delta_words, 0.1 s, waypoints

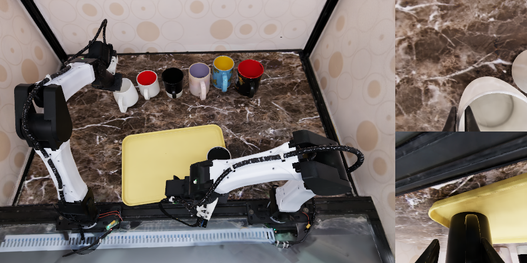R 51 750 245, 19 90 39, -94 5 34, 46. L -339 739 648, -6 87 49, 99 13 -10, 8. Camera 821, -1 86 51, 100 1 0

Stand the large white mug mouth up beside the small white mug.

R left 12 down 28 away 7 ccw 1 tipleft 2 close 1 L close 8
